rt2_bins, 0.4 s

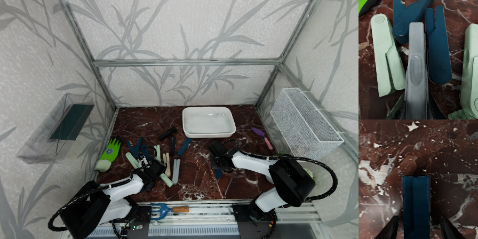R 252 -165 19, 32 -1 -95, 0 -100 1, 53. L 223 260 27, 63 31 -71, 43 -90 -2, 26. Camera -121 61 882, 64 0 -77, -1 -100 -1

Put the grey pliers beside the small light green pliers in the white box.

0 131 127 159 128 128 130 110 151 103 169 126 130 115 194
